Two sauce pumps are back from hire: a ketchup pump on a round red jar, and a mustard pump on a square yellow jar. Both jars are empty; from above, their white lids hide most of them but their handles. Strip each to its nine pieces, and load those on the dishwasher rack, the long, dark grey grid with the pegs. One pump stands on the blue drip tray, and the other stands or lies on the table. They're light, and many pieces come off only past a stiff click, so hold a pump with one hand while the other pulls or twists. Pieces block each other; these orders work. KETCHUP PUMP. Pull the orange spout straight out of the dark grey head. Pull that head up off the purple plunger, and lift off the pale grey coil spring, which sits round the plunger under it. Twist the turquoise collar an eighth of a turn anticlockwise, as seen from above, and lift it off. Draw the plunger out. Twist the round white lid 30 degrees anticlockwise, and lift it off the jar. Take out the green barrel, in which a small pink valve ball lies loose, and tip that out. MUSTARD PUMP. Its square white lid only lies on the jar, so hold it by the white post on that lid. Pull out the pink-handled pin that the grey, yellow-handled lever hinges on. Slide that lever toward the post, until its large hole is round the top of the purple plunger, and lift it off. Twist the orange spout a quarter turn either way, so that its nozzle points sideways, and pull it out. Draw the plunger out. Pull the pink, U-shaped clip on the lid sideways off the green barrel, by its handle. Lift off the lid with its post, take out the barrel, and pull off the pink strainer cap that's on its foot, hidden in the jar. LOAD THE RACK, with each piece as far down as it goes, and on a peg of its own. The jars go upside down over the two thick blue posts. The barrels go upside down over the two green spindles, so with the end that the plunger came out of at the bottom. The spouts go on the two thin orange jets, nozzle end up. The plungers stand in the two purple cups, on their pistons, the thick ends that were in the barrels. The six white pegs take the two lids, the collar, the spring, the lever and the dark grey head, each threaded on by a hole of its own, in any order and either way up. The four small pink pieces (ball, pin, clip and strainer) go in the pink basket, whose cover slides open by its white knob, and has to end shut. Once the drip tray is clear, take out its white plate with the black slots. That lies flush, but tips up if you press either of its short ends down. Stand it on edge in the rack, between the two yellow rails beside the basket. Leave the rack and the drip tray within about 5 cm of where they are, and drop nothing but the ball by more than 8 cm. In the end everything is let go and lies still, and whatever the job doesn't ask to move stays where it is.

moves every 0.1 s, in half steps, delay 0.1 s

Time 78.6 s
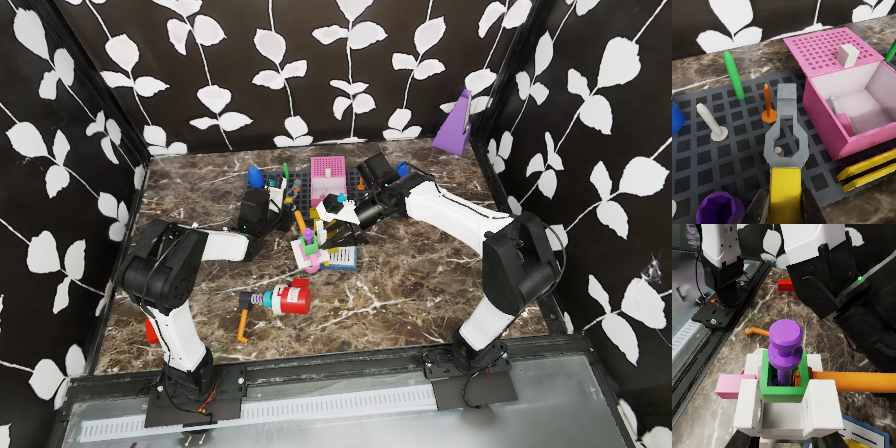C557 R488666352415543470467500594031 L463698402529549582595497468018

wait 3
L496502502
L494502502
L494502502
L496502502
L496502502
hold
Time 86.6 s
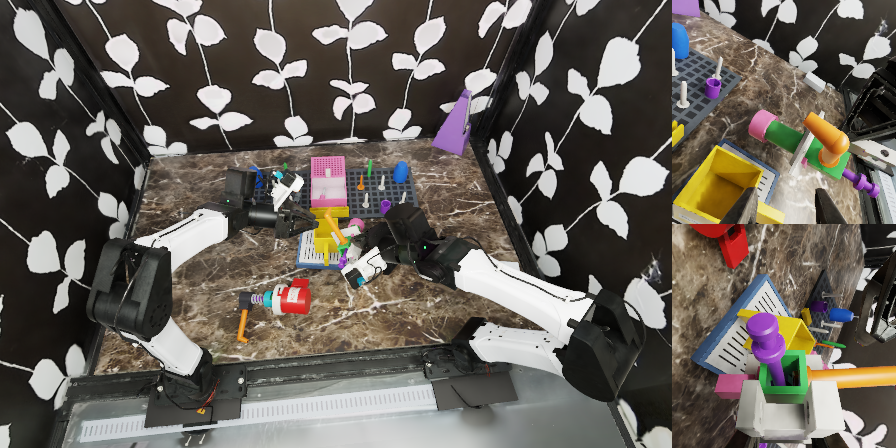C557 R509676355436562546456422545031 L486671368594532507523452415035

L518478466492520491500
L517478469492518492500
L517478469492518492500
L518474471492520492500
L514476472492518492500
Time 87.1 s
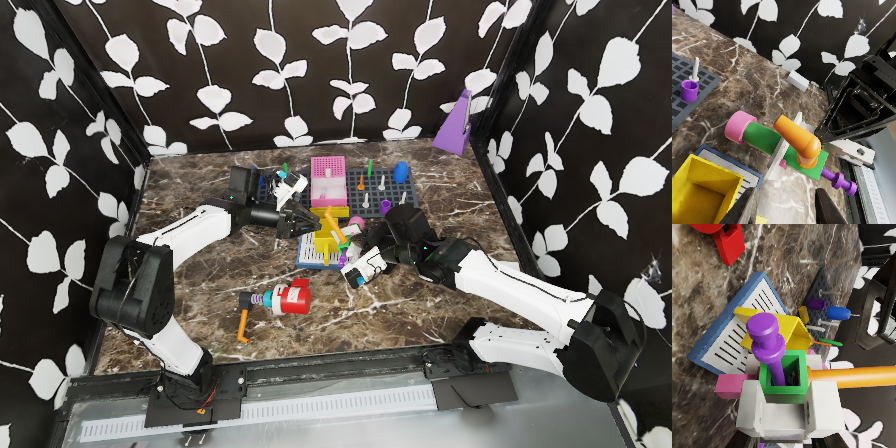C557 R509676356436561547457421544031 L488668365596529499515450415035

L511480476492514492500
L508486477493512494500
L507486480494510496500
L507488480494508496500
L507486482494508496500
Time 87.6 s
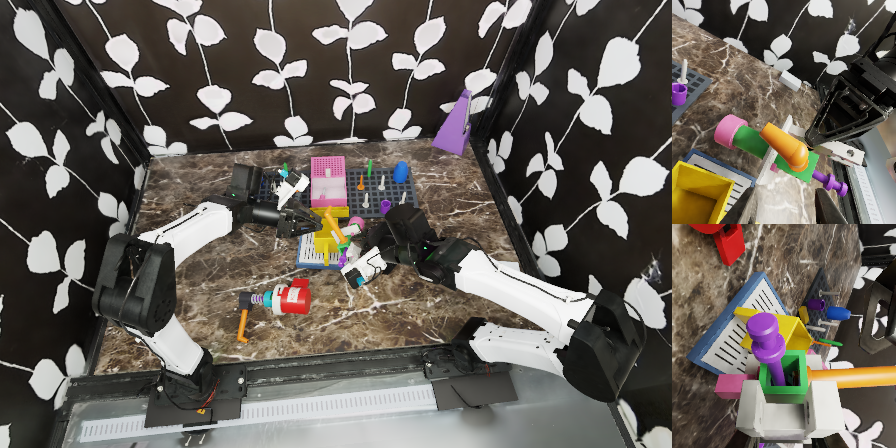C557 R509676356436561547457421544031 L488667364596528495511449415035

L506488484494508496500
L504488489497504497500
L500494496
L500500496
hold
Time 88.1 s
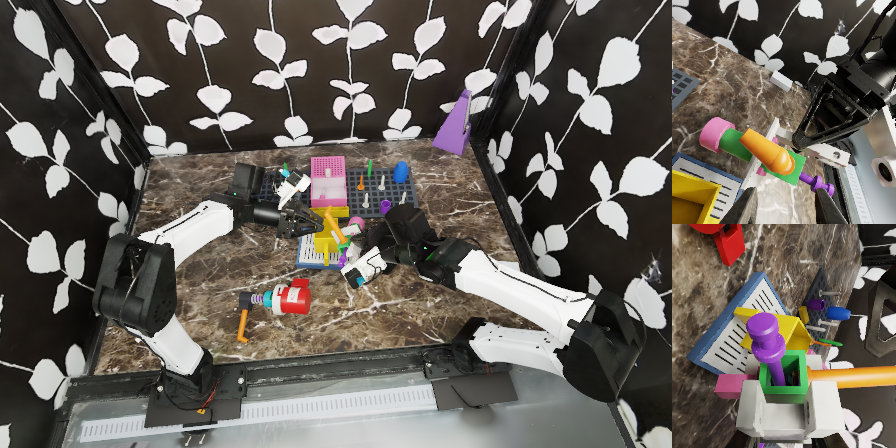C557 R509676356436561547457421544031 L489666362596526492507447416035

hold
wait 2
L506502499499500498500
L515504500498500496500
L527504502499500494500
L530504504499500494500
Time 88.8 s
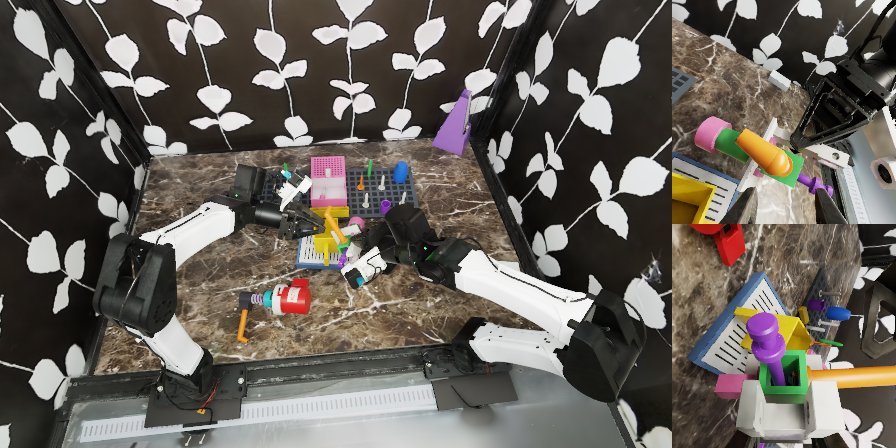C557 R509676355436561547457421544031 L490666362596525491507445416035

L530504509501498493500
L523504514501498493500
L522510515
L520512515
L520512511
